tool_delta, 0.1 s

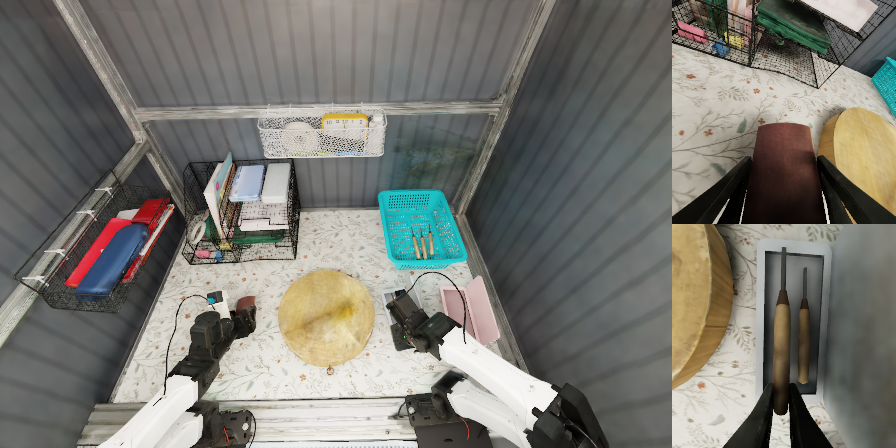R 177 839 297, -1 93 36, 98 -6 17, 14. L -309 814 359, 10 53 84, 94 -32 8, 66. Camera 899, -2 76 65, 100 3 0

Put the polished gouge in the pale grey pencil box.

R504503500498501501486 L500500500500500500484
